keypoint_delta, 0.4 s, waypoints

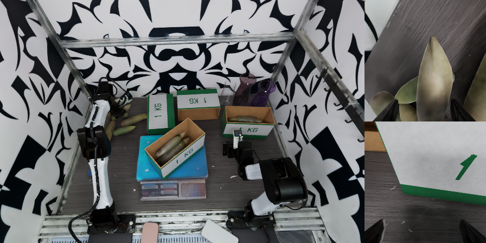R 263 907 489, -4 52 85, 100 -6 8, 91. L -385 888 702, 0 90 45, 63 35 -69, 63. Camera 959, -1 82 57, 100 1 0

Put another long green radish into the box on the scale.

R500500500500500500500500500 L503515503500503489495502497
